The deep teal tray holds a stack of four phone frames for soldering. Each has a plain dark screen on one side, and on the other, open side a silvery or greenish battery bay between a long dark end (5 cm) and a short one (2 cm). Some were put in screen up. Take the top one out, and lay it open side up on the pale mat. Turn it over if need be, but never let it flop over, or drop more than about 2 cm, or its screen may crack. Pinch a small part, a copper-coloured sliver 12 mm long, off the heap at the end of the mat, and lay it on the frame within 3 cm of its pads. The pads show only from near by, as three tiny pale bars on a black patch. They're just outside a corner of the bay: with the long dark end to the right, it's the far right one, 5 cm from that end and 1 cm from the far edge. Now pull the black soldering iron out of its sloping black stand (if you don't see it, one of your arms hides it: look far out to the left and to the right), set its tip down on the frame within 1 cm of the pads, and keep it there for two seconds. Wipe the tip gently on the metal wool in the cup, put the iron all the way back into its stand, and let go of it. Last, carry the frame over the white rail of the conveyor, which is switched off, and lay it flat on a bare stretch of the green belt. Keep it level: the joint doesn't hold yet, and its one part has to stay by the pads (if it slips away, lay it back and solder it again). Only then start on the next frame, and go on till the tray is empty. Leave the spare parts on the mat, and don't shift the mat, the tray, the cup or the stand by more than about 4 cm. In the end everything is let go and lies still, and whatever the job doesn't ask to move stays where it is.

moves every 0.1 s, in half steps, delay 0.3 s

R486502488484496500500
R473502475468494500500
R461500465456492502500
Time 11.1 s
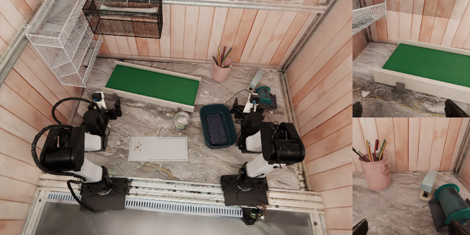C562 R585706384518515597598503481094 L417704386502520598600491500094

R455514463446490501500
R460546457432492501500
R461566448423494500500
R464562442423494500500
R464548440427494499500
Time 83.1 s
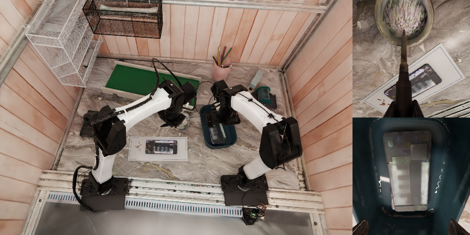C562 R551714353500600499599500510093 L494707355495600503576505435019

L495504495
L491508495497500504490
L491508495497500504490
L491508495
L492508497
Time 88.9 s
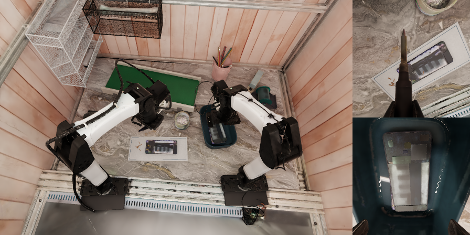C562 R551714353500600499599500510093 L472698349503600509583502445019

L435478492509498495490
L418484486510496497490
L436478490509498495490
L438478490509500495490
L434482488509500495490
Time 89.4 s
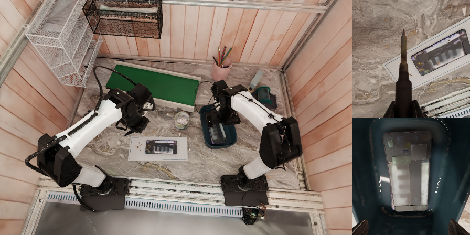C562 R551714353500600499599500510093 L457699346503599510588502452019

L417488480507496495490
L442482485507500495490
L444480485507502495490
L439484483507502495490
L421490478505496495490
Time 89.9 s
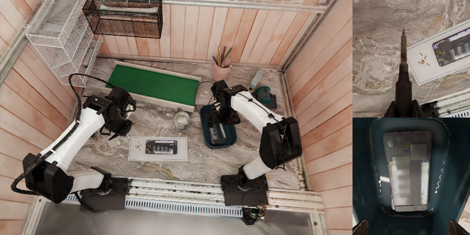C562 R551714353500600499599500510093 L441700343502599513591503459019

L445484481507500495490
L449484482507502495490
L443488481507502495490
L425490479507496495490
L447486482507502495490
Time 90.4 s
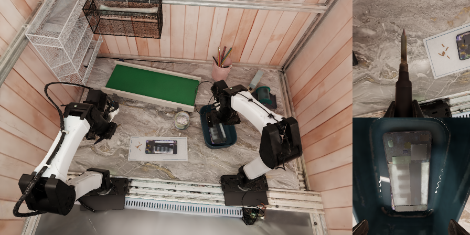C562 R551714353500600499599500510093 L427700340501599515594504466019

L452486484507504495490
L445488483507504495490
L429490479509498495490
L450486484510502497490
L452486488510504497490
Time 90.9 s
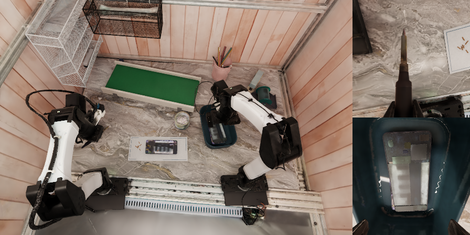C562 R551714353500600499599500510093 L413701337501599516597503475019

L446488491510504497490
L428490489512496497490
L445486497512502499490
L443486509514502500490
L440484518516500502490
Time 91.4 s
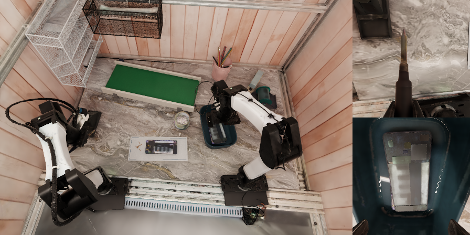C562 R551714353500600499599500510093 L398702332501599515599501485019

L430484521516494502490
L446476523517498506490
L473476540517504506490
L490476548515508506490
L497480553515506504490
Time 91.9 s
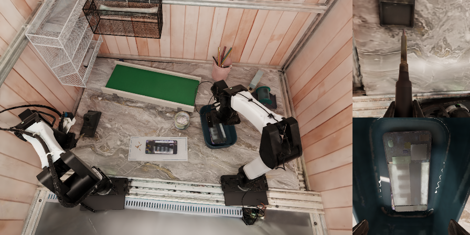C562 R551714353500600499599500510093 L386706330503599514600498493019

L496478545515504504490
L495476541515502504490
L495476537512500502490
L499478538512502502490
L497476539512502502490
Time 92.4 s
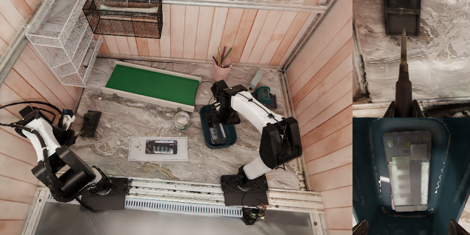C562 R551714353500600499599500510093 L385707334502599516600500491019

L497476539512502502490
L497476537512500502490
L496474533512500502490
L495472527512500502490
L493470523512500502490
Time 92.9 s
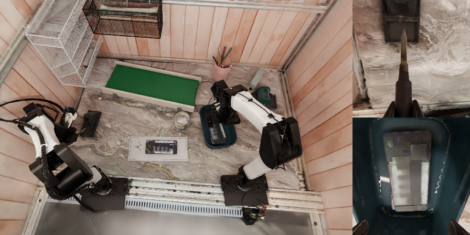C562 R551714353500600499599500510093 L386709337502599516599499490019

L493470521512500502490
L495470521512500502490
L495470521512502502490
L496474519510502503490
L501484510506502501490
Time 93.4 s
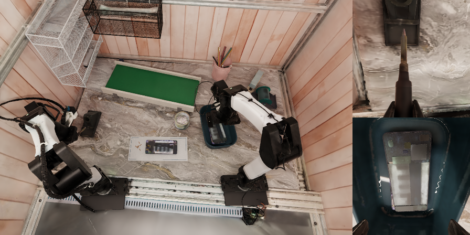C562 R551714353500600499599500510093 L386709339502599516600499490019

L504490503
L504494500
L504496500
L502496498
hold
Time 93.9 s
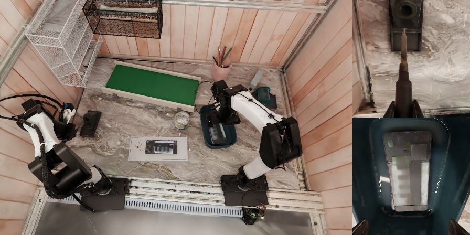C562 R551714353500600499599500510093 L385706341501598520599501490019

hold
hold
hold
L499504508500498500490
L498506518
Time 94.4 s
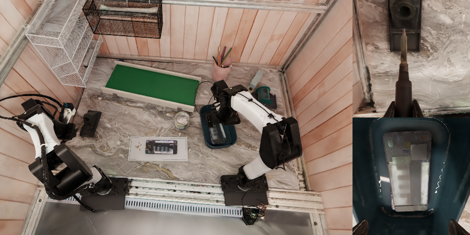C562 R551714353500600499599500510093 L385705341501598521599501490019

L499510524502498500490
L498514529
L496518529
L496520531502494498490
L494522533502494498490
L494524533502494498490
L495518527
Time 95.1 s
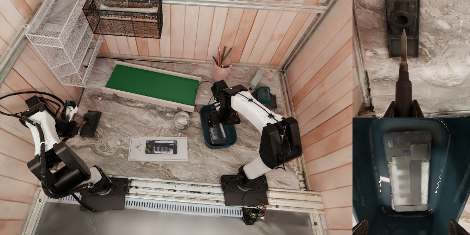C562 R551714353500600499599500510093 L386706345502598521599501489019

L495518525
L495516525
L497520525
L496518519
L496518519500496498490
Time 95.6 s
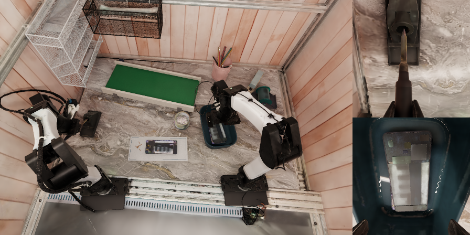C562 R551714353500600499599500510093 L387708348502598522600500490019

L496518519
L499522520
L498518518
L496512515
L495510509
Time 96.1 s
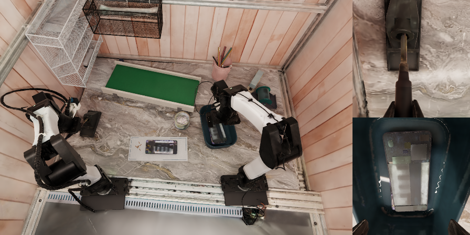C562 R551714353500600499599500510093 L387710351503598521600499491019

L495510509
L495512507
L495512507
L497510506
L498508502
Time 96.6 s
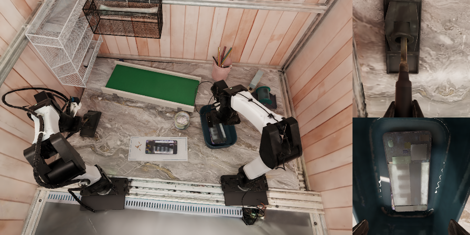C562 R551714353500600499599500510093 L387711352503598522600499491019

L500504500
hold
L502504498
L502504498
L502502498
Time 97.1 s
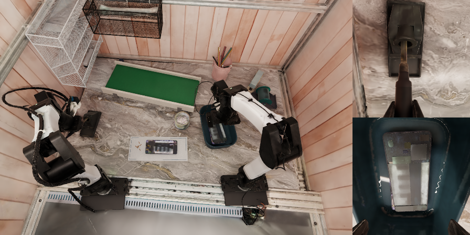C562 R551714353500600499599500510093 L386712353502598522600499492019

L501502496
L501502496
L502502498
L502502498
L502502498
L501510510
L503516522500498498490
L501514522
L499514526
L497510527
L499510526
L497510525
L497508523
L497508521
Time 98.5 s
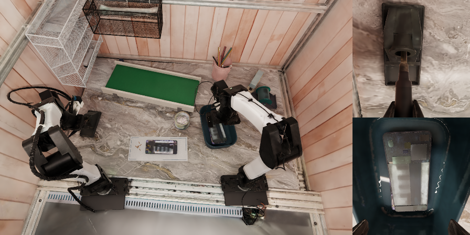C562 R551714353500600499599500510093 L388716356504598521600498492019

L496504517
L496506517
L498506516
L498506514
L497502510
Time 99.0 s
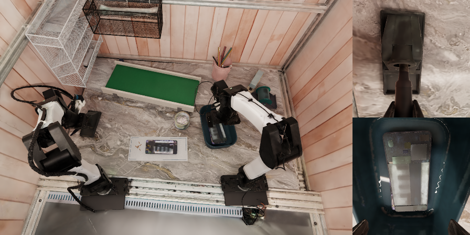C562 R551714353500600499599500510093 L388718359504598521600497492019

L497500506
L495500505
L495500505
L495500505
L497500504
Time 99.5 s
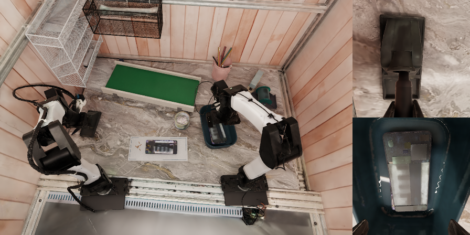C562 R551714353500600499599500510093 L388719361504598522600498492019

L496498502
L496498502
L496498500
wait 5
L498498502500500500531
L498498502500500498531
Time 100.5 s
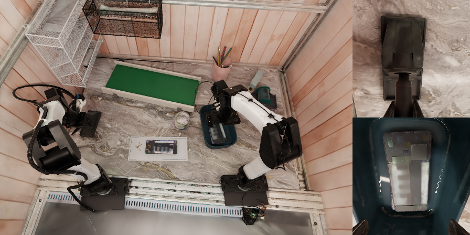C562 R551714353500600499599500510093 L388719361503598522600498493019

L498498502500500498524
hold
L503502496
L503502496
L510480481493502495500
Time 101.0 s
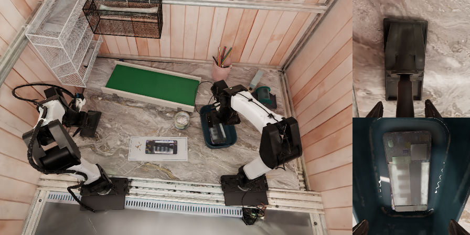C562 R551714353500600499599500510093 L388719362503597522600499493048

L516460464489504491500
L512416470495506495539
L505382479504508498539
L528384480512520497521
L557408475513532492500
L590454462508540487500
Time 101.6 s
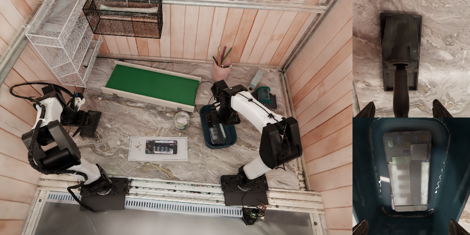C562 R551714353500600499599500510093 L388712360505598519600496492076

L604480463506544485500
L589494471506538487500
L589500471506536487500
L589500473508536487500
L582500476509532489500
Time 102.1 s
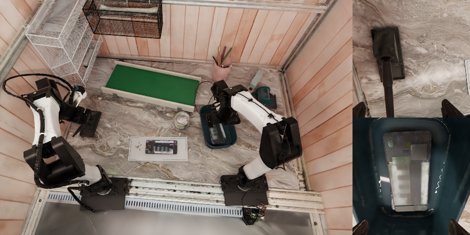C562 R551714353500600499599500510093 L398698358511596526597496474086

L586498475511534489500
L588498475511536489500
L580500478509532489500
L582500478511534489500
L584500477510534487500
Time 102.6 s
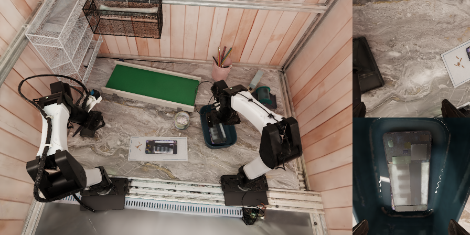C562 R551714353500600499599500510093 L413697354521594526589493455086

L578500480511532489500
L580498482513532488500
L585498483515534488500
L577500484513530488500
L579498484512530486500
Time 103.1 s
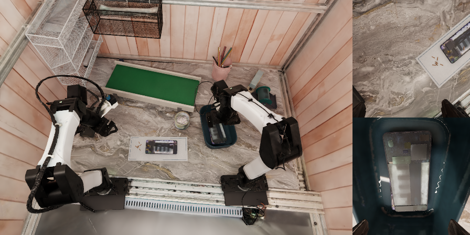C562 R551714353500600499599500510093 L429697350531592524577491437086

L581498486514530486500
L577498486512528486500
L579496486512528486500
L583496488514530484500
L577498486512528486500
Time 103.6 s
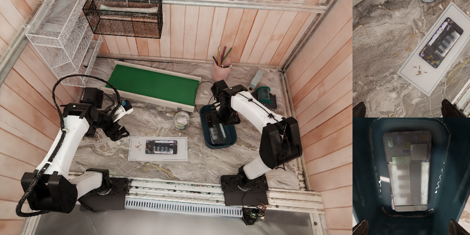C562 R551714353500600499599500510093 L445697346540589521560492420086

L579502486514530484500
L583504488514534484500
L571506489512530484500
L571518489512532484500
L573532487512536484500
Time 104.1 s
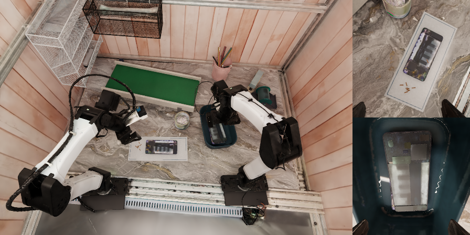C562 R551714353500600499599500510093 L460697343548586517541495409086

L559530487510532487500
L553542489512532486500
L548552494514532484500
L543554493512532486500
L542554495510530487500
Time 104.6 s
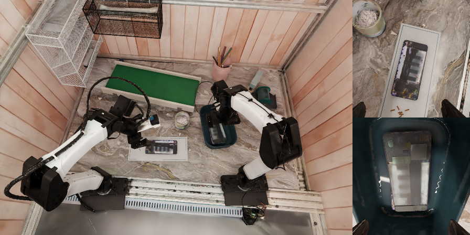C562 R551714353500600499599500510093 L472702339555583510522497402086

L540542499512524486500
L536542497510522487500
L532534496509518489500
L526528497509514489500
L522522495507510491500
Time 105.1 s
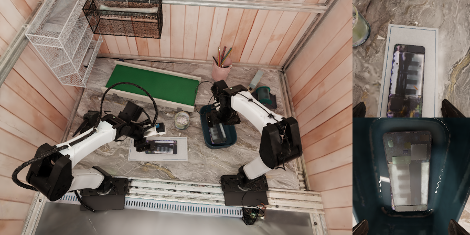C562 R551714353500600499599500510093 L478714337559581503508499400086

L517522494505508491500
L515520494503506492500
L513520492501506494500
L513518490501506494500
L513518490501506494500
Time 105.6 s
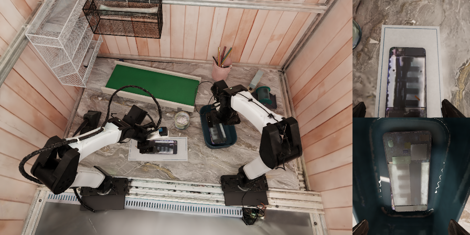C562 R551714353500600499599500510093 L481719337560580502503501400086

L511516489499504494500
L509510491499504494500
L507504491499504494500
L505502491499504494500
L505502489
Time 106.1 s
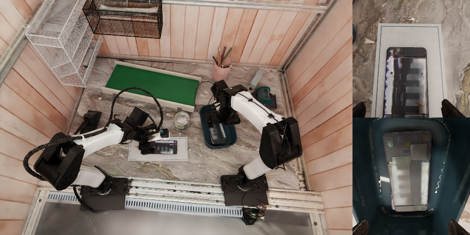C562 R551714353500600499599500510093 L482723336560580502501501400086

L505502489
L505502491
L503500494
L504498498
hold
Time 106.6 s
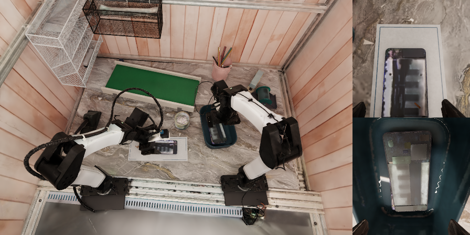C562 R551714353500600499599500510093 L483723336561579501501501400086

hold
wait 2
L503514506502498500500
L505526511504498500500
L505526511
L505526511
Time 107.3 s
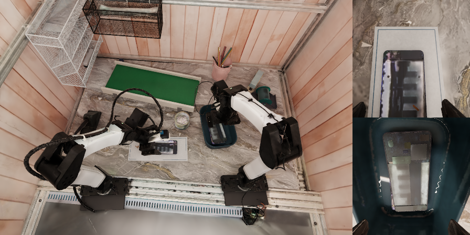C562 R551714353500600499599500510093 L483723335563578501500501400086

L505520511
L503522510
L501516508
L501514506
L501514506
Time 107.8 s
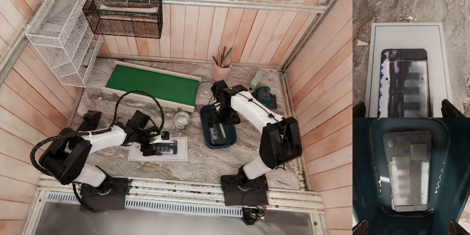C562 R551714353500600499599500510093 L484728336563578501499502400086

L498520502498498502500
L498524502
L498518502
L499512504
L499504504
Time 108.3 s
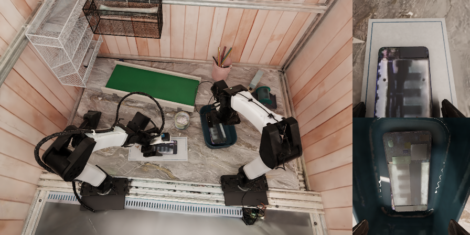C562 R551714353500600499599500510093 L484731336563578501499502400086

L499504504
L498504502
L498504502
L498504502
L498504502
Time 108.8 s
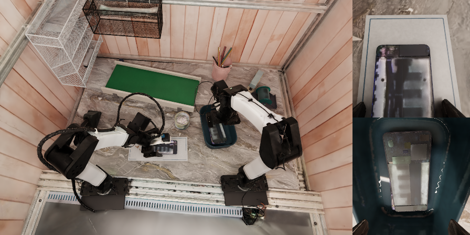C562 R551714353500600499599500510093 L484732336563578501499502400086

L498502502
hold
hold
hold
hold
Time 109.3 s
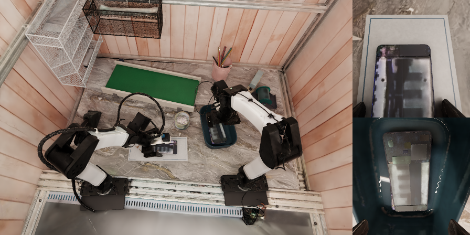C562 R551714353500600499599500510093 L484732336563578501500501400086

hold
L498502502500500502471
L498502502500500502471
L496502502500500502484
L496502500500500502488
L498502500500500502488
L498502498500500502488
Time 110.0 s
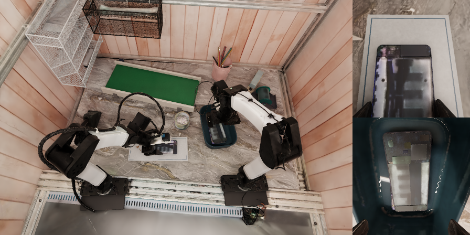C562 R551714353500600499599500510093 L484732336563577501500501400071

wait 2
L503486508
L508470513504500500490
L506436513502496500490
L503404512502494500490
L513368527507482493490
L525346541510474487490
L531370557508462487490
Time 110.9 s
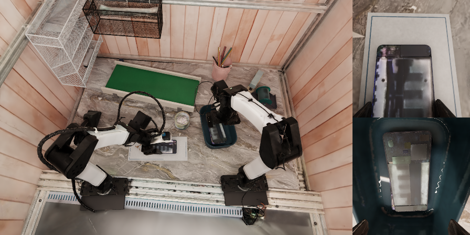C562 R551714353500600499599500510093 L483730337560580500501500400071

L535398566502456488490
L536430578501450490490
L539444588501448490490
L535456570503462490490
L538454578504460487490
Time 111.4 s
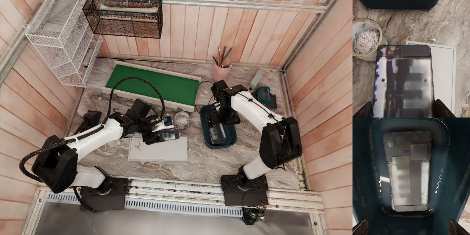C562 R551714353500600499599500510093 L486711346559579515520504402071

L543448589508458485490
L544446581512466482490
L547444587512464482490
L548444593512460484490
L547444583514466484490
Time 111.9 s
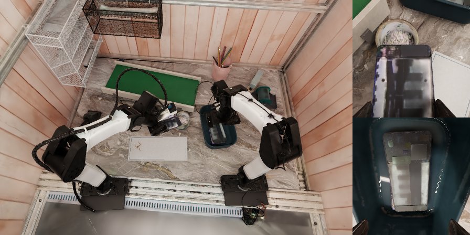C562 R551714353500600499599500510093 L488710359549583526544502410071

L547444587514464484490
L543446589512458484490
L542446581512466484490
L543444585512464484490
L541446586510460487490
